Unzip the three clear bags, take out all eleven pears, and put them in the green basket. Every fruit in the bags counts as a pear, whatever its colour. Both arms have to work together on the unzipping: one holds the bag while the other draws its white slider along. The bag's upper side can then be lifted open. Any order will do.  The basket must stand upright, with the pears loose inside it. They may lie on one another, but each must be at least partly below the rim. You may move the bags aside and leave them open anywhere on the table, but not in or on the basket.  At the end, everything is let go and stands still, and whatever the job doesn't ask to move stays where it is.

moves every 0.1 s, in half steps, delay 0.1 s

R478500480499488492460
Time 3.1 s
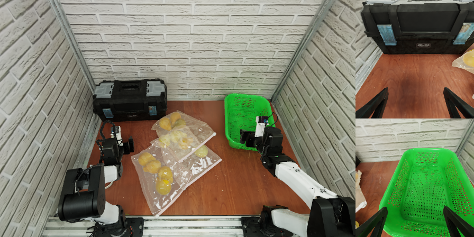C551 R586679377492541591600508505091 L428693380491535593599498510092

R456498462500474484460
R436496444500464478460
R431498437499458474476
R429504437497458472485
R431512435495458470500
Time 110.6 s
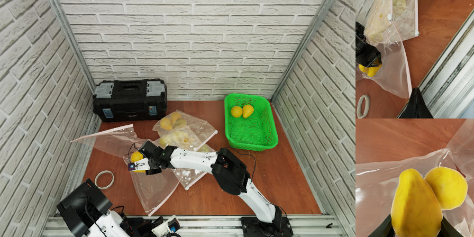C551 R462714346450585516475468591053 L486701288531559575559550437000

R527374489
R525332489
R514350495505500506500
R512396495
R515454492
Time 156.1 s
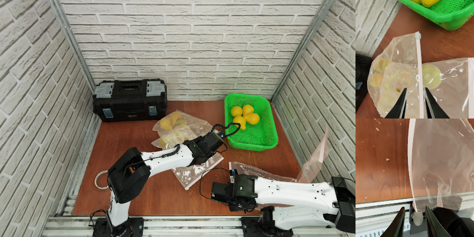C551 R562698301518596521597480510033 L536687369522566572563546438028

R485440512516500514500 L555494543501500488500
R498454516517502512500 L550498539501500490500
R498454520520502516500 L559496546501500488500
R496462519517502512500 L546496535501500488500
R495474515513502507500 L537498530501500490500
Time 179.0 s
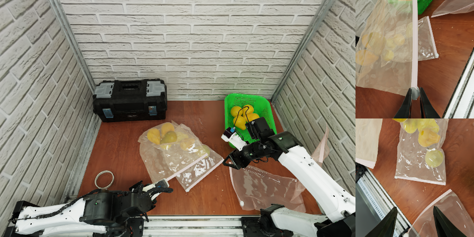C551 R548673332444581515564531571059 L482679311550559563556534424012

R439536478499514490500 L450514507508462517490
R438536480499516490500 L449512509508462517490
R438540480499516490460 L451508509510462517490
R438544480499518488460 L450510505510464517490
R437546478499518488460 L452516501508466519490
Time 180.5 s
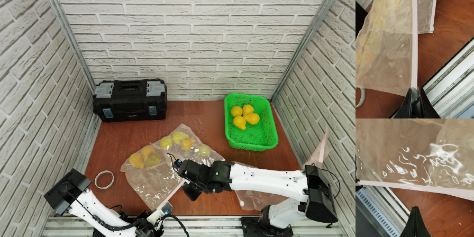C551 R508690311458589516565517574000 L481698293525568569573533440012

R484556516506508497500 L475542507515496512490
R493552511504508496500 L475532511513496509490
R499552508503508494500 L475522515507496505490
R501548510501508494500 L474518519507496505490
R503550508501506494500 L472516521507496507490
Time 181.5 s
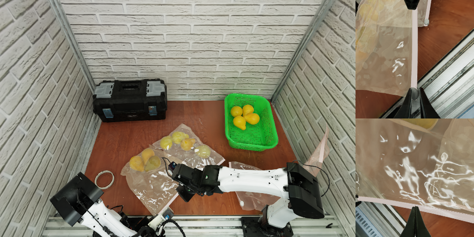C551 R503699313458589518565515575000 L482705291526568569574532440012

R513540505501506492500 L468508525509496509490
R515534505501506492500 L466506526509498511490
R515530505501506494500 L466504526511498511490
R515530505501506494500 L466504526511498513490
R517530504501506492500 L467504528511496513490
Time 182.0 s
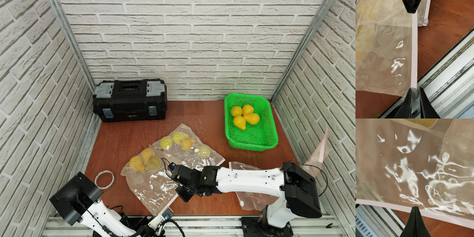C551 R503700313458589519565515574000 L482706291527568568574530440012

R517528504501506492500 L468502525511496513490
R514524503501506492500 L474498521511498511490
R508516501500504496500 L482496516509500509490
R504508502 L485496514509502509490
L489494511509502507490
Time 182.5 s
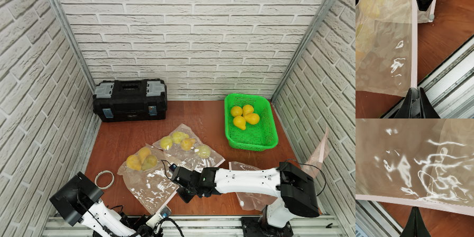C551 R504704314461590520567512573000 L479707293524568569575533442012

L493494509507502507490
L497494508507502505490
L501494506
L502496502
L504496502
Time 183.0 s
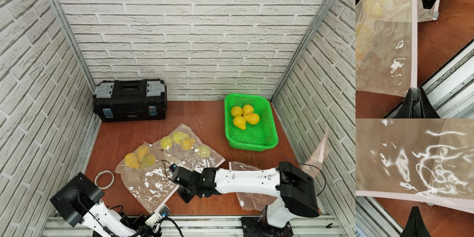C551 R504704314461590520567513573000 L478707294522567571574536443012

L506496501
L506496499
L506496499
L506496499
L504498500
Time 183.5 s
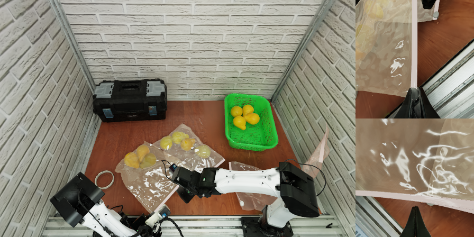C551 R504704314461590520567513573000 L478706294522566571573537443012

L504498500
L504498498
hold
hold
hold
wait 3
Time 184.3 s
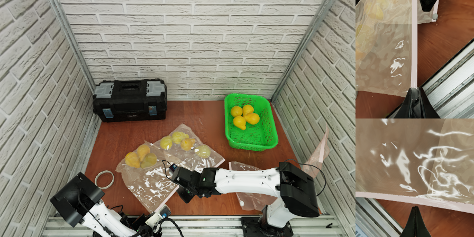C551 R504704314461590520567513573000 L478706294523566572573537443012

R489500509
R476500521
R465500530
R454496537
R464490526
R475490513
R484478504
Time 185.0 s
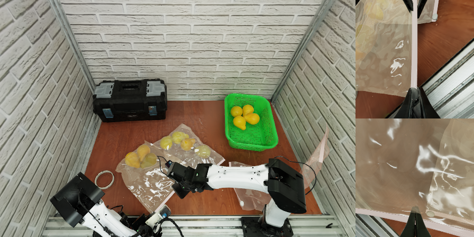C551 R500706318462590520568512572000 L478706294523566572573537443012

R482468504
R478458504
R479454506
R477446506
R475440509 L504502498
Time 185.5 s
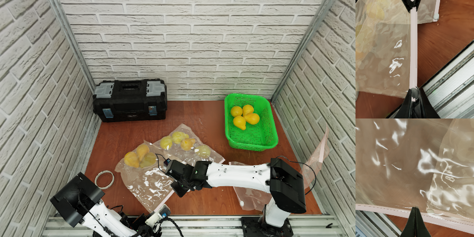C551 R499702318463591519568513572000 L478706294522566572573538443012

R469434511 L504502498
R467432513504498504500 L504502498
R475452511 L504502498
R481472510 L504502498
R487486511 L504502498
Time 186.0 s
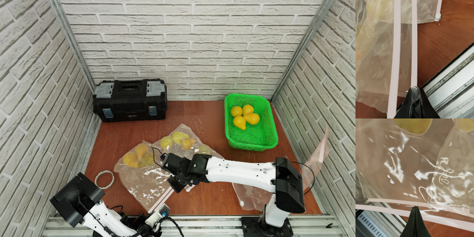C551 R496692319462591518567513573000 L478706294521566572574537444012

R487490511 L504502498
R485488512504498504500
R483488512505498506500
R483486510505500506500
R483488510505500506500
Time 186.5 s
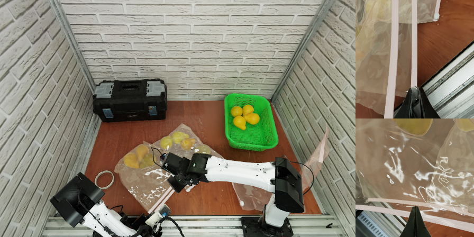C551 R496692319463591518567512573000 L478706294522566572574536444012

R485490508505500506500
R489494509504500504500
R493498507
R493498507
R494496505
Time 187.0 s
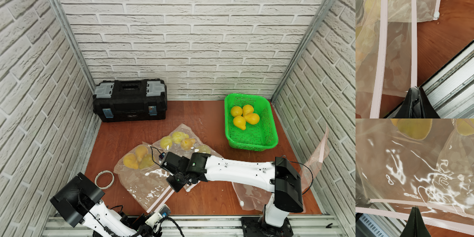C551 R495691320462591518566513574000 L478706294521567571574537444012

R494498505
R494498505
R496498504
R496498504 L502498500
R504502498 L500498502
R515508488493500495500 L492500503
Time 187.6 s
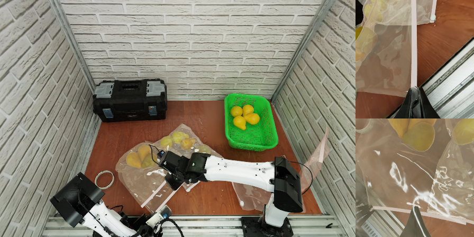C551 R492689322458588523567513574000 L480706293525565572572537441012

R520512484493498491500 L490502503498492500490
R521512486493498491500 L490502501496492500490
R521512486493500491500 L490502501496494500490
R517510488493500493500 L490502501498494500490
R513508489494500497500 L490502501
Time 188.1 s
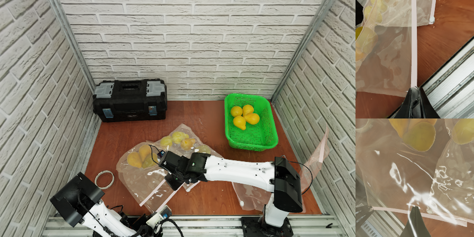C551 R493690321461589522567512573000 L480706293525565571573536441012

R507504493 L490502501
R504502496 L492504501
R504502498 L494504501
L496502500
hold
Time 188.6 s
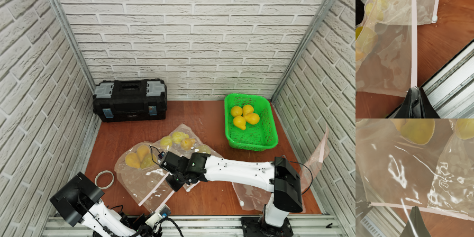C551 R494691320462590519566512574000 L479706294523566571574536443012

R498496500
R498494500
R498494502
R498494502
R504496502511492511507 L500500500500500500507
R510500501522484520500
R514502503531476529500
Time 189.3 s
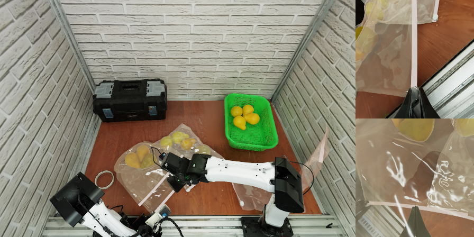C551 R497693319460590520565513575000 L478706294523566572574536443012

R501492510538472536500
R484484518542470540500
R476480523545470542500
R459474534545478548500
R446470542544488552500
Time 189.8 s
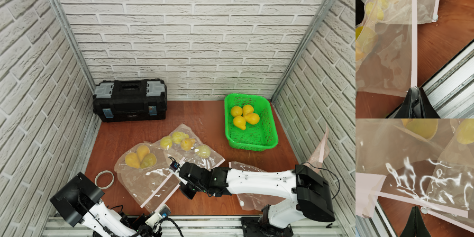C551 R503698317442577526550508586000 L478706294523566572574536443012

R431452549542494556500
R423432554540498558500
R423408550538500556500
R428398544535500551500
R441408534530500541500
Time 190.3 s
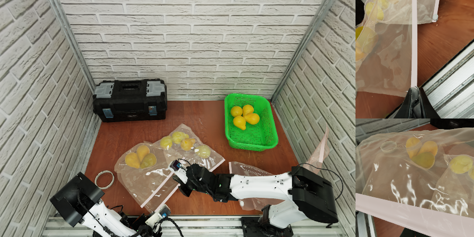C551 R494692323423553536546506589000 L478706294523566572574536443012

R445412534528502537500
R443412536526502538500
R438410541524502534500
R432402543521502530500
R429400548519502526500
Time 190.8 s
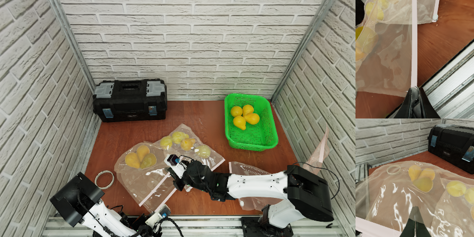C551 R485678328415532541545504589000 L478706294523566572574536443012

R429406548516502522500
R429422550514502519500
R431436547514500515500
R429444550511500513500
R429450550509500511500
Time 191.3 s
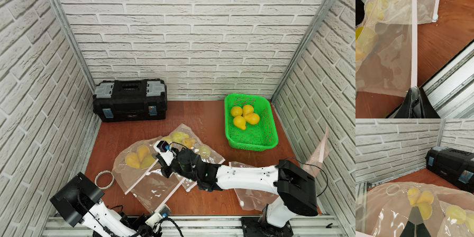C551 R472664337413519545546503589000 L478706294523566572574536443012

R427456550509498507500
R427464550507498505500
R427474552506498501500
R425484552
R425492554504498500500
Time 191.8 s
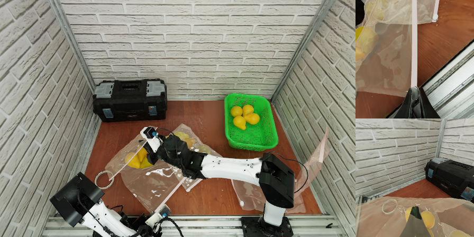C551 R459655347412513546546503589000 L478706294523566572574536443012

R427498554
R427506556
R427512556504498498500
R427520556
R429526556
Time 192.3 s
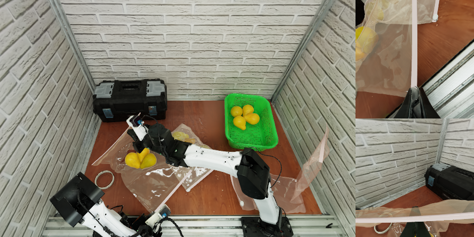C551 R445653358412511546546503588000 L478706294523566572574536443012

R431532555
R431534555
R433536555
R433540555501498494500
R472550519497496486500
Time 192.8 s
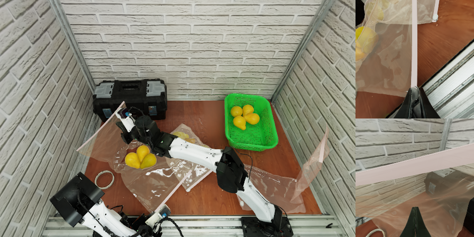C551 R431655369412508546546503589000 L478706294523566572574536443012

R512562485494494479500
R542568455489492473500
R553532448494492481500
R547490449499492492540
R541478447504492498540
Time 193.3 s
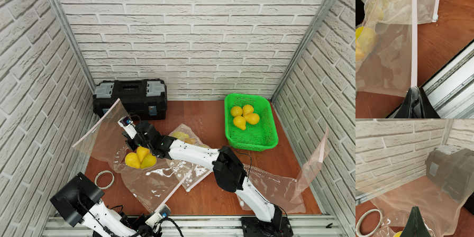C551 R440673365415531542545503589017 L478706294523566572574536443012

R529492447499490492540
R522514443494486483530
R518532444491484475522
R524548443489484469507
R526558441489486467500
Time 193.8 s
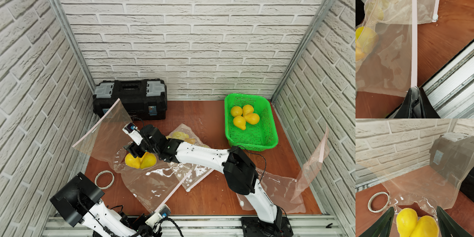C551 R446678356417543536541503591069 L478706294523566572574536443012

R526562441487486467500
R524556443489486469500
R521546450489486473500
R518536458492488479500
R511522469495490486500
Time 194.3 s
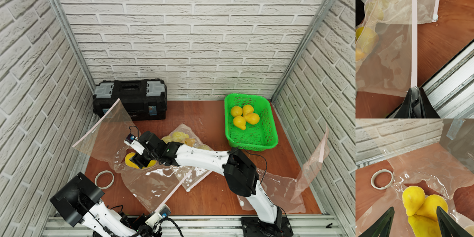C551 R452690348426561527537504593069 L478706294523566572574536443012

R507518473497492488500
R505516473497492490500
R503516476497492490500
R501516476497492492500
R502516478497492492500
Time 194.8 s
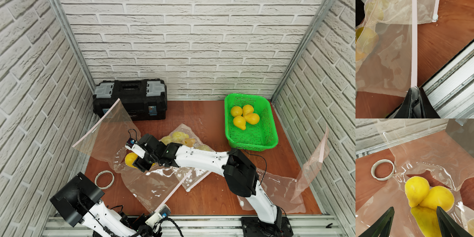C551 R454693345429567523535505593069 L478706294523566572574536443012

R500516478499492492500
R500518478499492492500
R500518480499492492500
R498514484499494494500
R497512488500494496500
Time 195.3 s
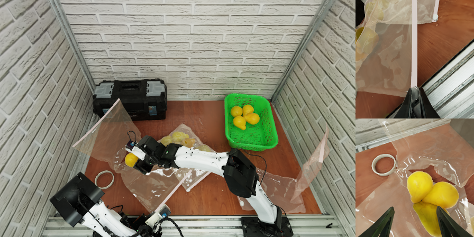C551 R455695343431570521534505594069 L478706294523566572574536443012

R495510488500494498500
R493508489
R493508491
R493508491
R493508491
R493508493
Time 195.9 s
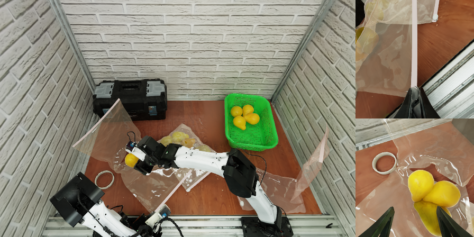C551 R455695342432570520533505594069 L478706294523566572574536443012

R496508496
R498508500
R498506502
R498506504
R498506504
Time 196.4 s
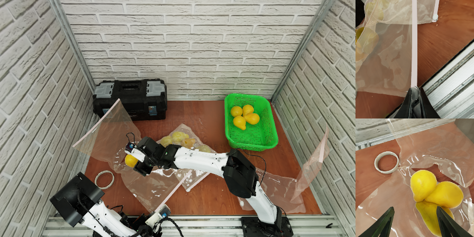C551 R455696341432571519531505595069 L478706294523566572574536443012

R498500502
R498496504
R498492504
R498492502
R498492502
R498494504
R498494502
R500496502
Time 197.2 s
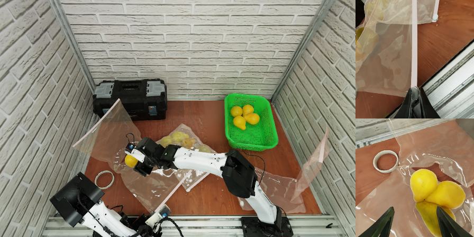C551 R454696341432571519531505595069 L478706294523566572574536443012

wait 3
L502500500496500498500
L506500499493502495500
L508500499491502491500
L510502499489502489500
L508504499491500491500
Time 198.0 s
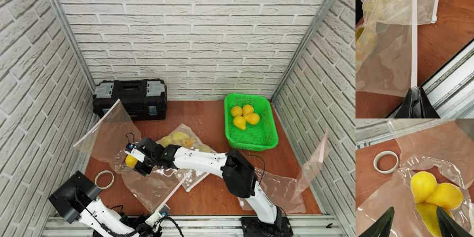C551 R454696341432571519531505595069 L479705294525567570575532442012

L506504497493502495500
L508506495495500494500
L508506495496500496500
L508506495496500496500
L508506495496500496500
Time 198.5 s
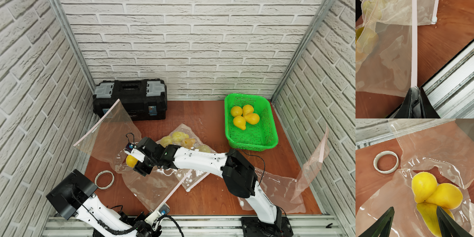C551 R454696341432571519531505595069 L479705294526568569575532441012

L508506495
L506504495
L504502496
hold
hold
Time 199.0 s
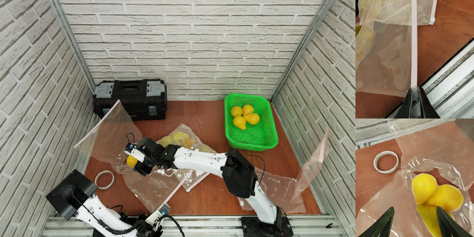C551 R454696341432571519531505595069 L480706294527568568575530441012

hold
hold
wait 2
R492504505504514498500
R487512511508530495500
R482518516509542493500
